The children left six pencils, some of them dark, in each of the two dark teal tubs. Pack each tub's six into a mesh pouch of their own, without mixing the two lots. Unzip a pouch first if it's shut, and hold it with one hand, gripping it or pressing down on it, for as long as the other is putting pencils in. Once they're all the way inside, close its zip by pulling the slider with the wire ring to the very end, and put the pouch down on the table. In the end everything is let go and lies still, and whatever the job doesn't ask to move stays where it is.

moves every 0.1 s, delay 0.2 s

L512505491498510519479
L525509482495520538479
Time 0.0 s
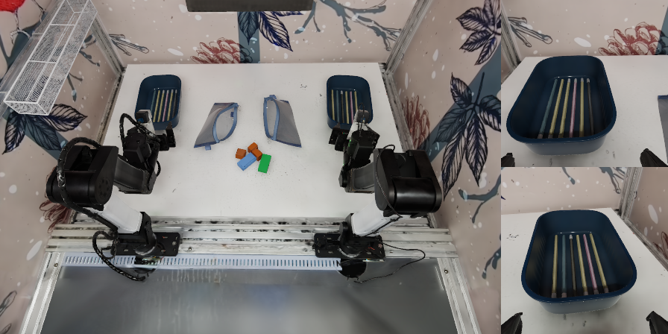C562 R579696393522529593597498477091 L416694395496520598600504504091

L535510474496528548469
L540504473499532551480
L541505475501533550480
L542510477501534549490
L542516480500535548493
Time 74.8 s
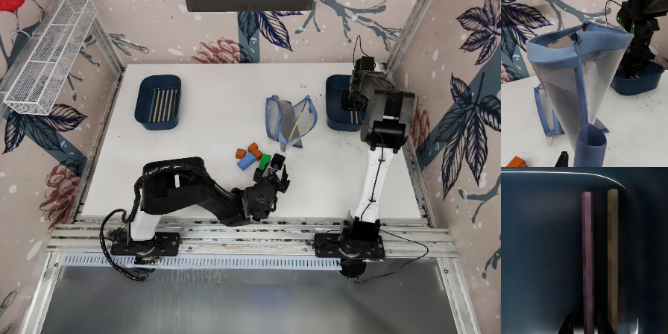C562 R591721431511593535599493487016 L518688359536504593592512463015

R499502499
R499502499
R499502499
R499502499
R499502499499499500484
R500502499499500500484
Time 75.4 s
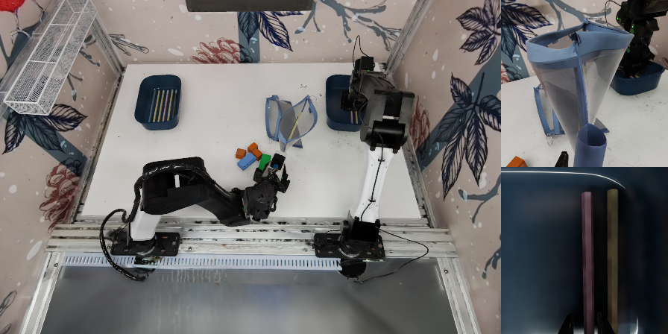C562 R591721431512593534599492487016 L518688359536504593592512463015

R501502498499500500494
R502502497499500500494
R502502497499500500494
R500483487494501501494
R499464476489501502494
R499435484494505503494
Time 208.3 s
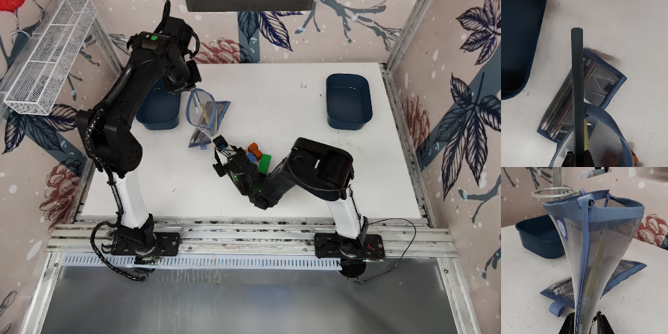C562 R466693375447512584583487554015 L451667409505591540595484526006

L494492500503496499495
L493491501503497500494
L493491501503497500495
L493491501503498500495
L493491502503498500495
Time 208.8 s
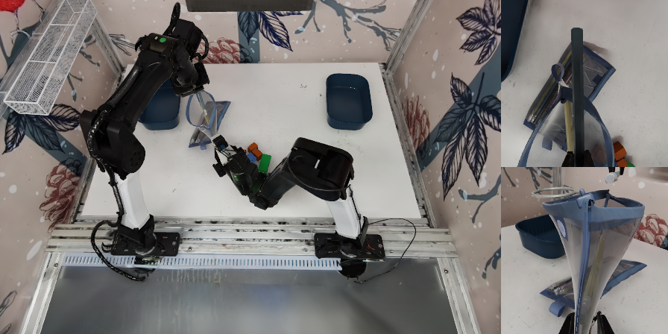C562 R466693375447512584583487554015 L455667407506592540594482528006

L493492502503498500495
L494492501503499500495
L496492501503499500495
L499495501
L500499502
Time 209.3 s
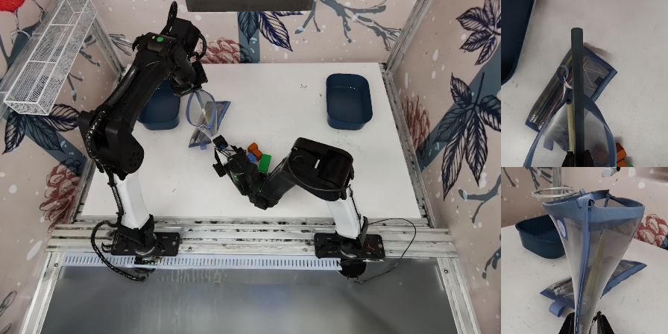C562 R466693375447512584583487554015 L454666407506591541594481530006

L501502502
L501502502
L501502502
L501501501
L501502501
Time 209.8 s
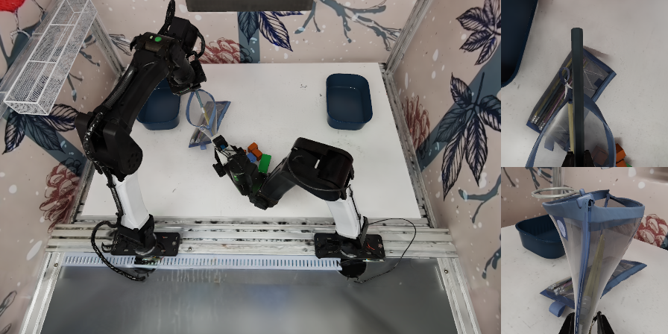C562 R466693375447512584583487554015 L453665407505591542594481530006

L501502501
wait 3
L503508501508498502495
L506515502517495504495
L509520489517495504495
L517511484518496503495
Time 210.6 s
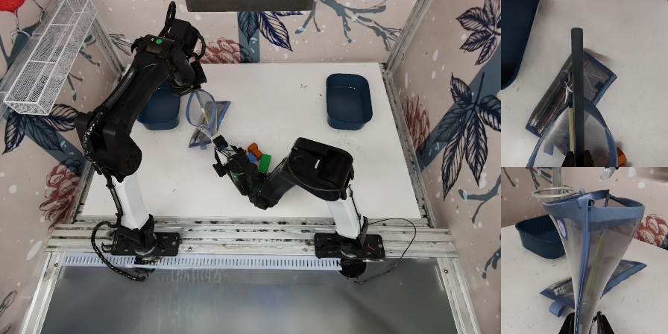C562 R466693375447512584583487554015 L453668407503590544593482531006

L518502483514498500495
L517503481509498499495
L512506485501499497495
L509510488496500496495
L505512493491500495495
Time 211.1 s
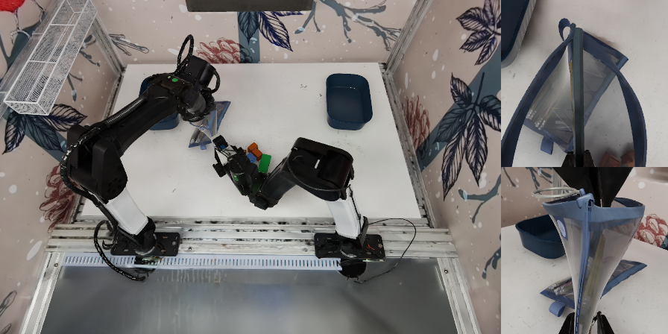C562 R466693375447512584583487554015 L458678396499585552594483530006

L505516494487501494495
L503521496483502494495
L502523498482502494495
L500521501483501494495
L499519502485501495495
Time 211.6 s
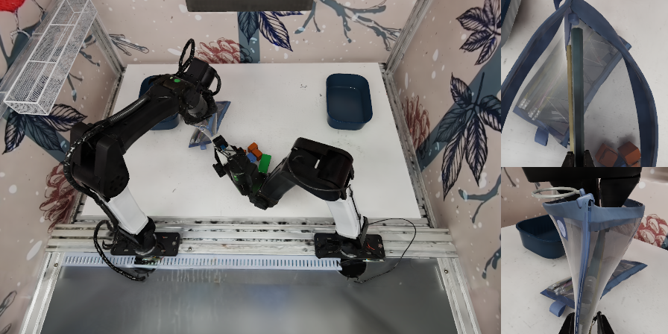C562 R466693375447512584583487554015 L459682395503590545593481532006

L501512501489501496495
L501509498492502498495
L502506494494502499495
L502504495495502499495
L501504495495502500495
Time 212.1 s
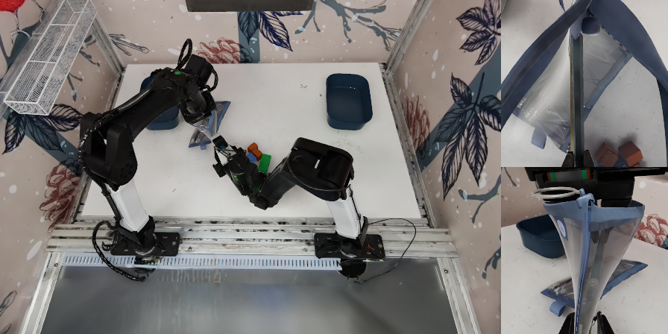C562 R466693375447512584583487555015 L458687398506594535591481536006

L501504495495502500495
L501504496496502500495
L500503497497501500495
L499502498
hold
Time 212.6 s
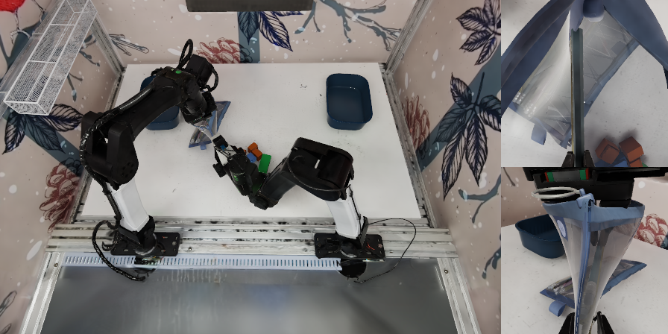C562 R466693375447512584583487554015 L459687397507595532592481535006

hold
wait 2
L499500500500500500514
L499500500500500500511
L500500500500500500508
hold
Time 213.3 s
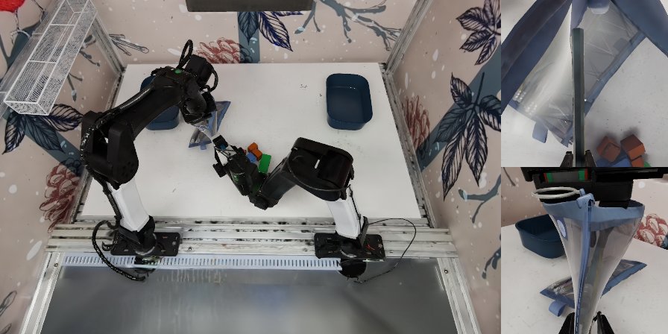C562 R466693375447512584583487554015 L459688396507595530592482535013

L502500502
L502500502
L496483497502503503500
L489466492502505506500
L491445497509513505500
L495430502515520504500
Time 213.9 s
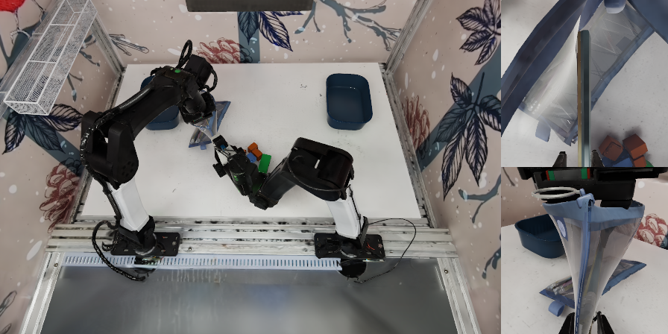C562 R467693375447512584583487554015 L458687396507595529592483534017

L494440490517531504500
L493453478516539505500
R500498500506500495490 L493475465512546506504
R500496500511500490490 L496489463510550507500
R500497500514500487490 L500496464510552506505
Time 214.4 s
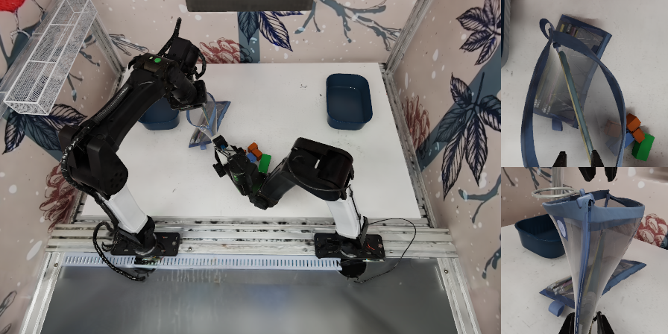C562 R467693375447512584583486554015 L455668393513591540599484503017

R500500501514500485490 L502496465511553505500
R500502500513500485490 L503493466513554504505
R500502500513500485490 L503491466514554503500
R500503499511500487490 L502492465513553503500
R500505499509500488490 L501494463511552503500
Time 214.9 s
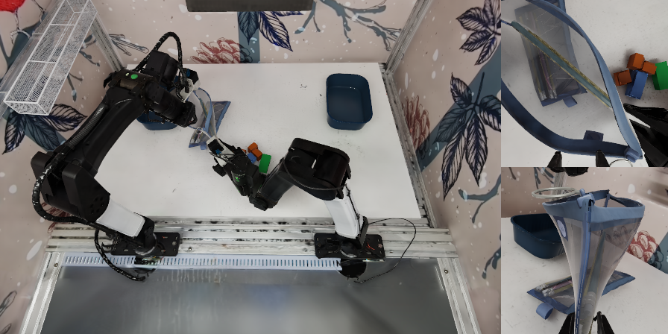C562 R467692375448508585579467551015 L451668379529589534583494445025

R500505499506500492490 L500495468509543502505
R500504498504500495490 L500495472508535501505
R500504498502500497490 L502496480505523500500
R500504498 L503497485503515499500
R500504498 L504498490502509498500
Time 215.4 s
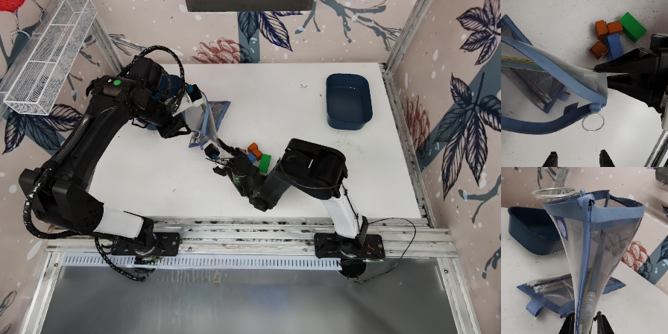C562 R467692376448506585575455548015 L449666371541588526546505411030

R500505498 L504498492501505497500
R500505498 L504497493501503497500
R500504498 L503498493500502496500
R499503498 L503498494500501497500
R499502498 L502498496
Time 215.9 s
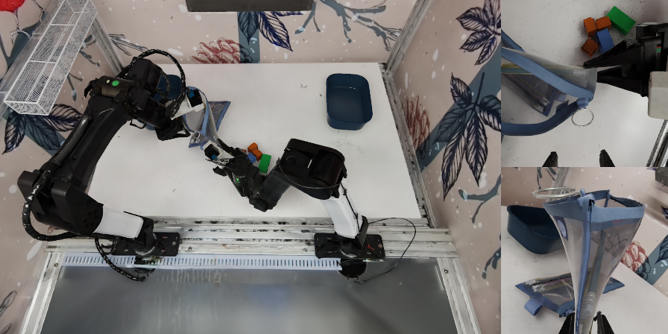C562 R467692376449506586575454548015 L449666369542587523538506408030

R500501499 L501499498
hold
hold
hold
hold
